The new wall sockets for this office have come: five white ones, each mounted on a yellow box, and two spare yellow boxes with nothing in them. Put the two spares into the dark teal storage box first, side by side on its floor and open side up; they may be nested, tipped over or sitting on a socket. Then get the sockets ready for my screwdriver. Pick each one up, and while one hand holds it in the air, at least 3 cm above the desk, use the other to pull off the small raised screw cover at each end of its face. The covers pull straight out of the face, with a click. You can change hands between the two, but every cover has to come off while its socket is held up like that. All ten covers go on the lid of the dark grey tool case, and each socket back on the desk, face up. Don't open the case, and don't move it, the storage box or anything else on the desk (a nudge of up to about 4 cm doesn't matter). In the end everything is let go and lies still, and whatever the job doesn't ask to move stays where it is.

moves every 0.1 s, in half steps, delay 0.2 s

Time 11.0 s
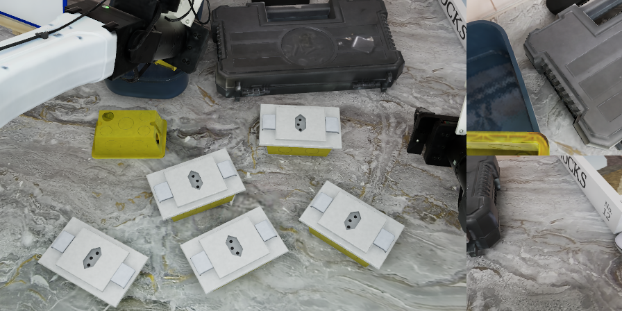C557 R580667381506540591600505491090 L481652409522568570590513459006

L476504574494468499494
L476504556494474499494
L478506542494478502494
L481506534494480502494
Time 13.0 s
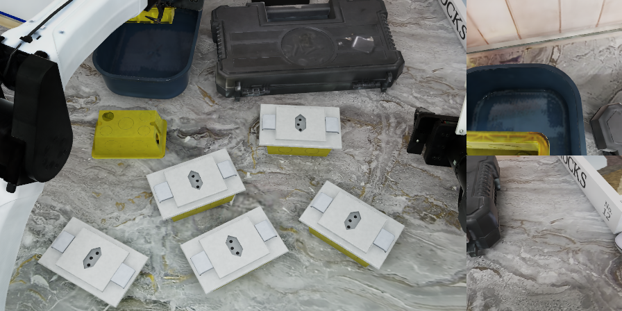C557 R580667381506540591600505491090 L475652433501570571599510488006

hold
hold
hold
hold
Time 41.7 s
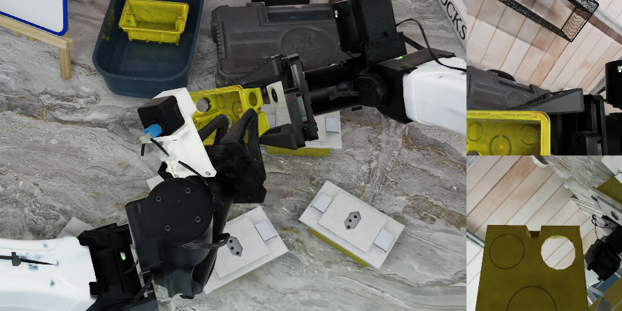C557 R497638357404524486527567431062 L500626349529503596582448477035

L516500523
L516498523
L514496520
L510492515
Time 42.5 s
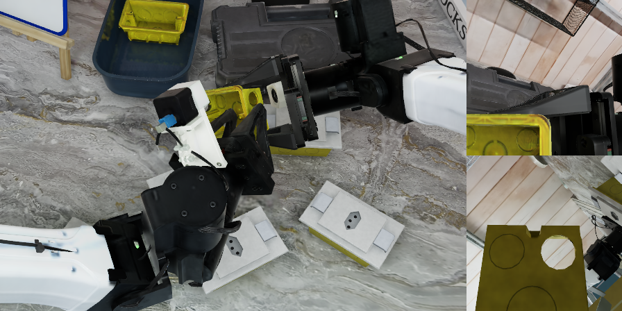C557 R497638357404524486527567431062 L502628352530504595583450476035

L504494507
L504494505
L501496502
hold
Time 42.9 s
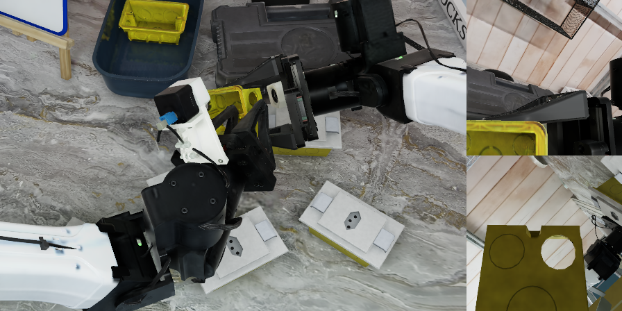C557 R497638357404524486527567431062 L502627353530502595582448476035

hold
hold
hold
L500500500500500500464
L500502500501500502464
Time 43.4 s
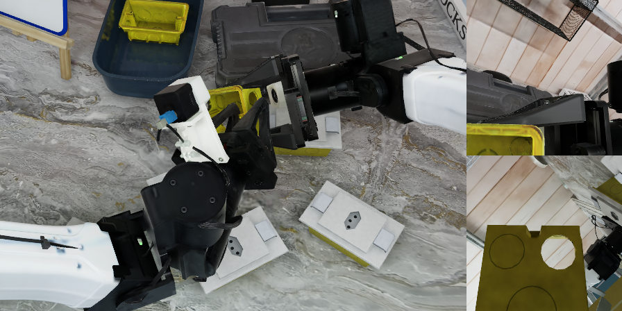C557 R497638357404524486527567431062 L502627354530502595582448475035

L500500500500500500485
L503498497501502502494
L503498497501502502494
L503498497501502502494
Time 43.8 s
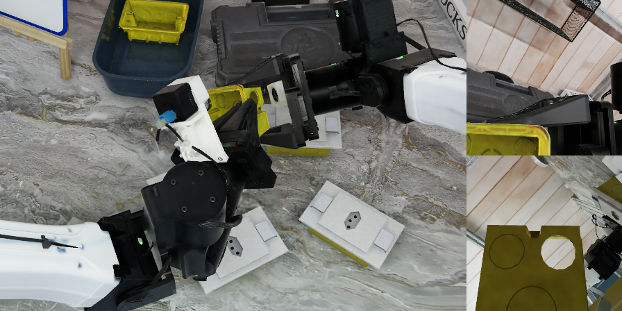C557 R497637357404524486527568431062 L502627354529502596582448476006

R500502500500500500519 L503500497
R501502502500500500519
R500502500500500500518 L503500497
hold
hold
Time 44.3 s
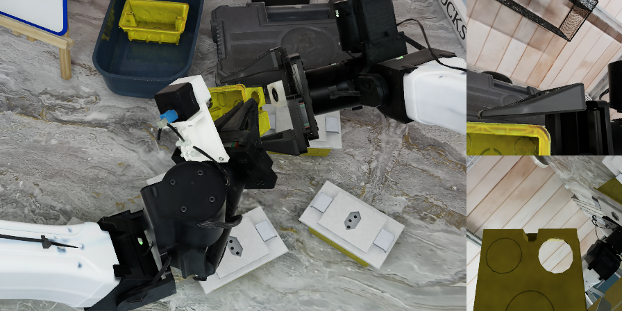C557 R497638357404524486527567431080 L503626354530501595582449475006

L497502500
L497502500
R524492504 L496502501
R546488506 L496502501
R572480508503498500500 L497502500
R584468511508496501500
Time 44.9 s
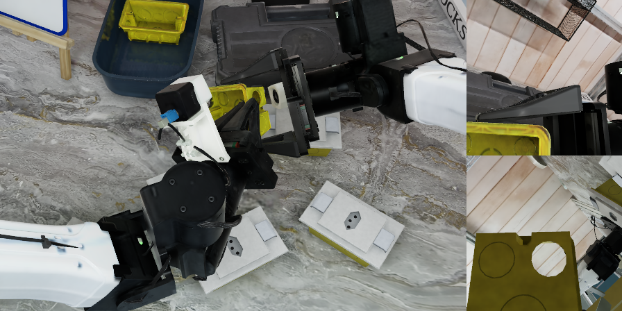C557 R499639357404525486527566430080 L503626354530501595582449475006

R572464502511492504500
R555480488520484499500 L490508519494498505494
R539494478530478496500 L484516534488498510494
R532498479536476493500 L475522557480500519494
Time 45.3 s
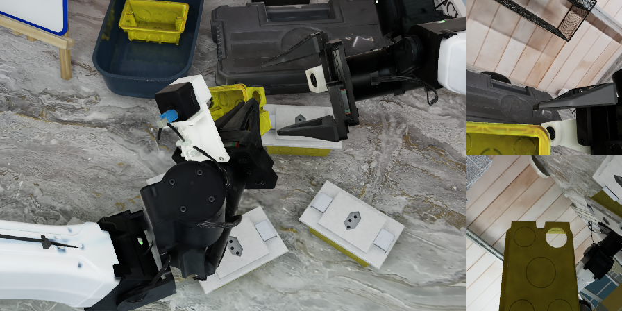C557 R512636362404527489528570434080 L503627354530502595582449475006

R529498481540478492500 L471520571475504523494
R527498485536482493500 L477516563474506522494
R527498488538484492500 L479518559472510523494
R528500493538484492500 L482524559469512526494
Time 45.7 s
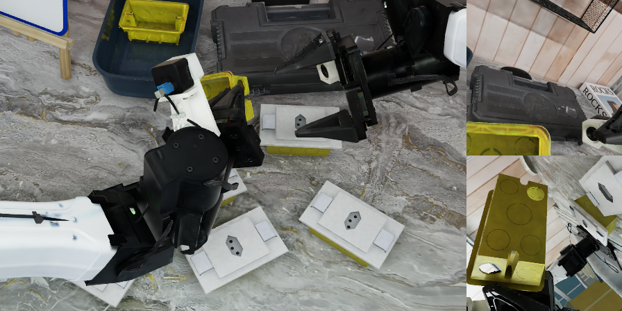C557 R515637360407533485536580451080 L497631365525514596588455483006

R526498497535486492500 L481524555472510523494
R527498498536486491500 L479530559470508527494
R527500498538484489500 L480544561467510530494
R524498498535486492500 L481548555469510531494
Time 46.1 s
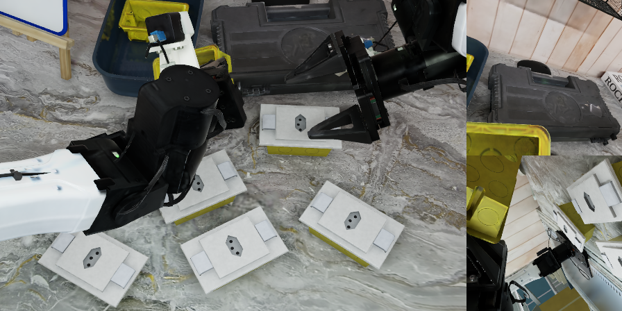C557 R519638360409539485542585468080 L493632376525528593591461487006

R526496500536486491500 L475546557469510531494
R527496501538484492500 L476544559467512532494
R526492500535486492500 L479536553472510529494
R526490500538486492500 L475536557470510530494
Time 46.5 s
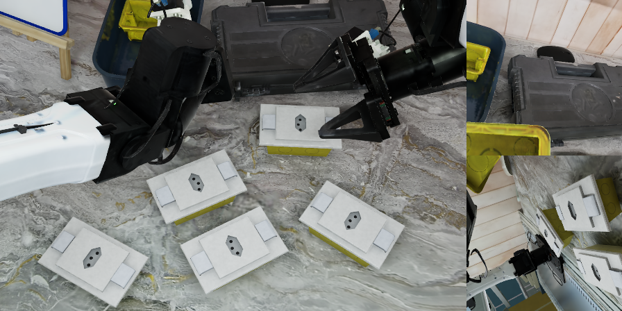C557 R522640360412546486548587485080 L489637387521544587595472491006

R527490498539484491500 L471542555467510532494
R524488498538486492500 L474538553469510528494
R526484497540486492500 L468540555467508530494
R527482495543484493500 L465544555466510531494
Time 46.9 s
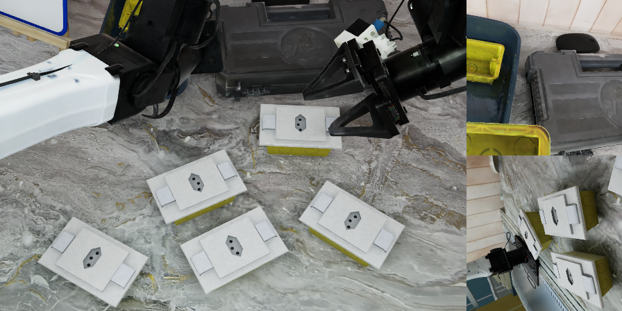C557 R526642361415552488552586502080 L485641399516557580598482493006

R526480494540486492500 L468538550469508528494
R528486493542486491505 L464542551467508530494
R528490493544484490505 L460544549464508532494
R525488495540486492500 L468540542469508528494
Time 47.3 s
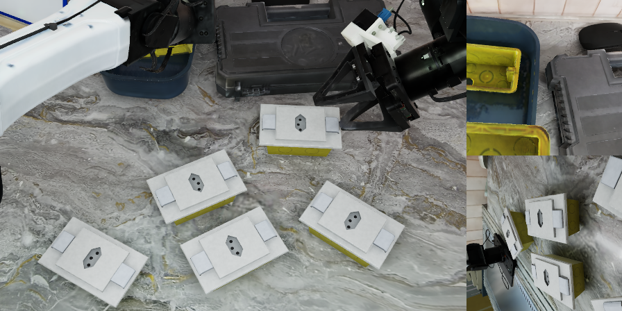C557 R529642361418557492554581520082 L480645410510569572600493493006

R527488498545484491500 L464542535469508528494
R530490499549482490500 L460544528466508528494
R536490499555482488500 L468536521471506524494
R537490501558480488500 L471534509475506520494
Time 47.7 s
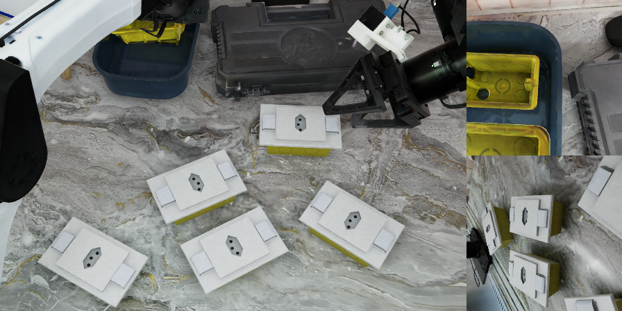C557 R533644361421561497556574538085 L477648420503577564600503492006

R535490502559480487500 L473532486477504516494
R534490503559478487500 L482524481482504512494
R534492503559478487500 L486516486488502507494
R535490505561478486500 L490514490492502506494
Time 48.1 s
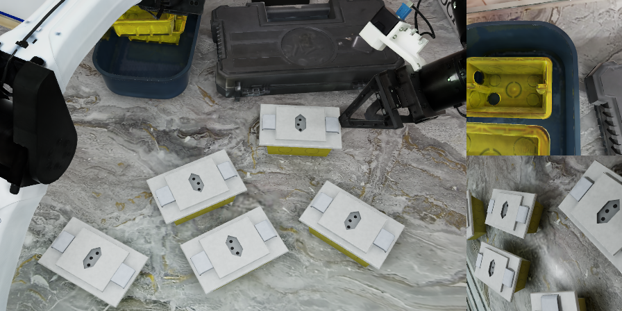C557 R539645361425566506555558560085 L475651423499581558599509490006

R535490505561478486500 L491514495494502505494
R534490506561478486500 L492512496494502505494
R524486506546482490500 L492512496495500504494
R521486506542484491500 L494508499
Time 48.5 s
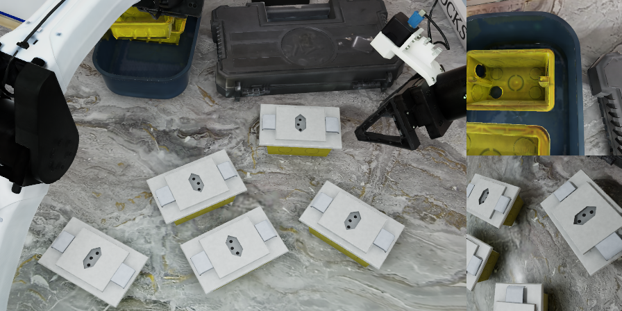C557 R544647361428568516551537577085 L474652422498583556599510489006

R518486506540486492500 L494504499
R520488502538486492500
R514484501532490494500
R514482504532490494500
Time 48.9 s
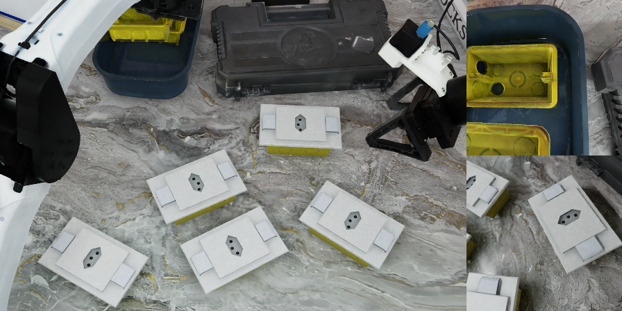C557 R547648362429567522547522586085 L473652421497583555599511489006

R514484501532490494500
R518486500533488493500
R513484500527492495500
R506482501519494497500
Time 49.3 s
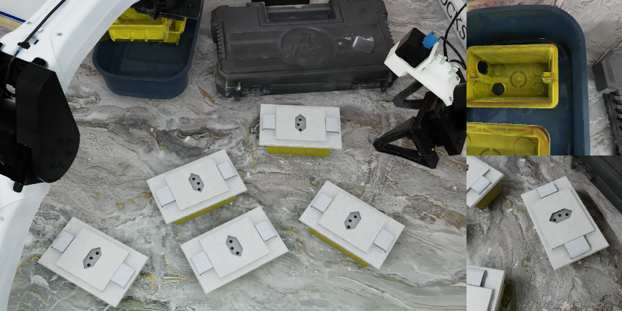C557 R550648362430567527543509590085 L473652421497583555599511489006

R500480500513496500500
R499480498508498501500
R499480498507498502500
R500480497507500502500
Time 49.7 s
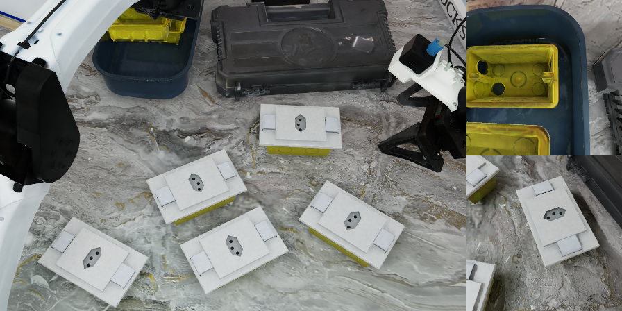C557 R550649363431566529541503591085 L473652421497583555599511489006

R500482497507500502500
R499484498
R497492497
hold
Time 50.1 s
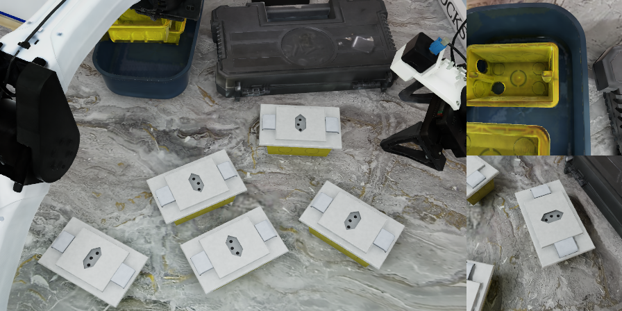C557 R551646362431565531541500591085 L473653421497583555599511489006

hold
hold
hold
hold
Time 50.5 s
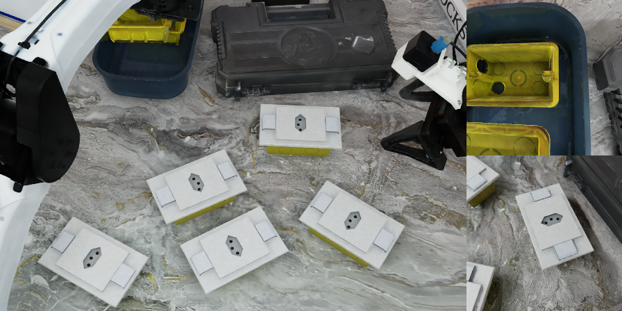C557 R550646362430565531541500591085 L473653421497583555599511489006

hold
L499518498
L499540496500502500494
L496560493
L499542498507504496494
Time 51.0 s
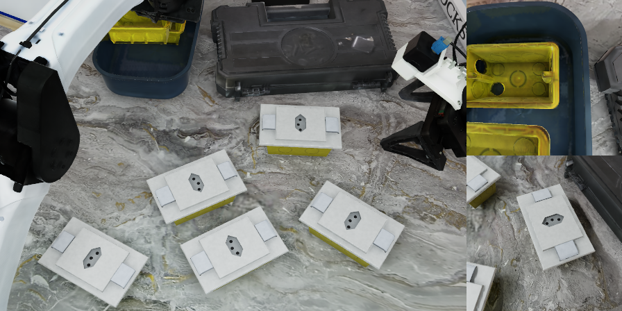C557 R550646362430564531541500591085 L473660421495585552599512489006

L505492512518504490494
L511466522522502489494
L512464524521502488494
L510478518515502490494
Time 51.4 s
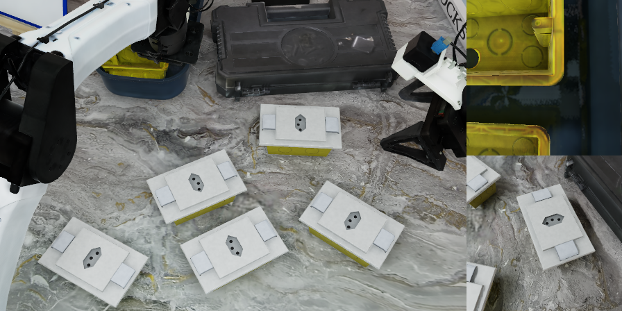C557 R550646362430564531541500591085 L471674418494587549598514487006

L506484511511502491494
L508488506506502492494
L507488502504502492494
L507488499502502493494
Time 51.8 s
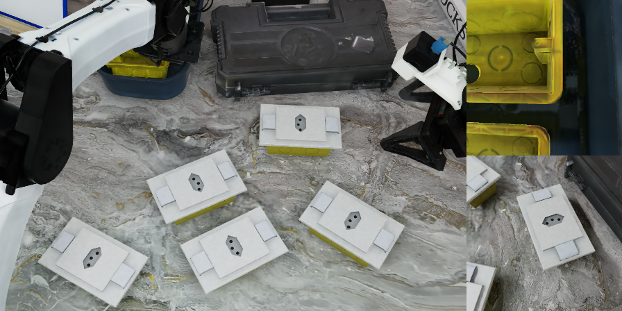C557 R550646362430564531541500591085 L471675420495584554598514488006

L507488496501502492494
L506488495499502493494
L508488494498502491494
L508488494498502491514
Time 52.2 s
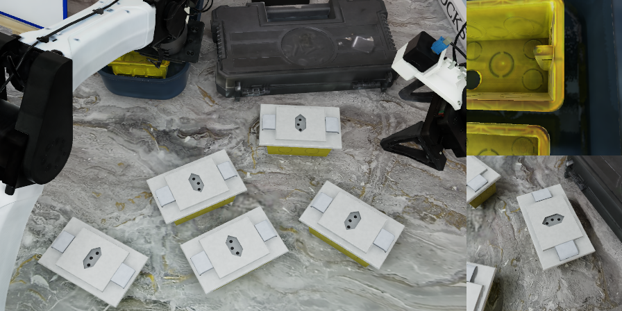C557 R550646362430564531541500591085 L471675421494583556598514488006

L506486492499502493511
L506486495498502494508
L503478500
L504478502
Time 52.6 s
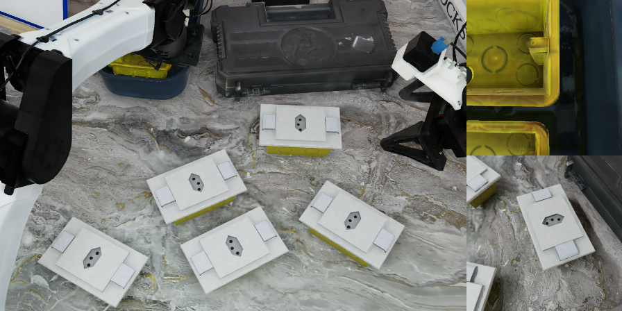C557 R550646362430564531541500591085 L472676420497584554598512487017

L502478506
L503456503
L502438499
L503412472
